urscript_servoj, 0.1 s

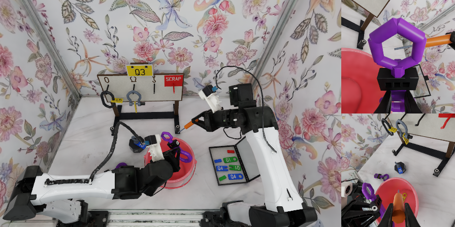R joints 8 74 93 -69 -41 -8, 270 -154 364, 39 72 -58, 62 -67 -41, 16. L joints -80 83 64 -8 -45 -69, 190 -78 275, 81 -49 -32, -14 -69 71, 20. Camera -130 -55 880, 64 0 -77, 0 -100 1
servoj([0.1443, 1.2999, 1.6318, -1.2033, -0.7110, -0.1357]) # right
rq_move(210) # right
servoj([-1.3938, 1.4533, 1.1103, -0.1312, -0.7814, -1.2050]) # left
rq_move(201) # left

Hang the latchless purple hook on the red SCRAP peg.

servoj([0.1925, 1.4573, 1.7337, -1.2102, -0.6432, -0.2943]) # right
rq_move(255) # right
rq_move(255) # left
